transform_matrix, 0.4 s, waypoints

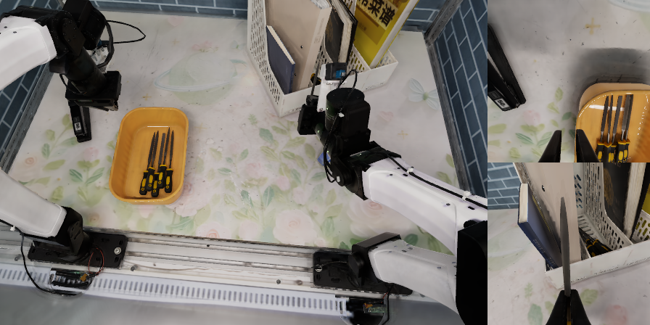R 341 -180 142, 88 22 -42, 19 -97 -12, 4. L 305 279 118, 12 1 -99, 9 -100 0, 17. Camera -96 -63 710, 43 3 -90, 9 -100 0
right matrix: 0.438 0.189 0.879 0.341 -0.028 -0.974 0.224 -0.180 0.899 -0.123 -0.421 0.142; gripper: 0.004
left matrix: 0.989 0.094 0.116 0.305 0.093 -0.996 0.013 0.279 0.116 -0.002 -0.993 0.118; gripper: 0.017

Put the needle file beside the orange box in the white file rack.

right matrix: 0.084 0.364 0.927 0.395 -0.038 -0.929 0.368 -0.207 0.996 -0.067 -0.064 0.213; gripper: 0.000
left matrix: 0.990 0.092 0.109 0.305 0.092 -0.996 0.004 0.280 0.109 0.006 -0.994 0.118
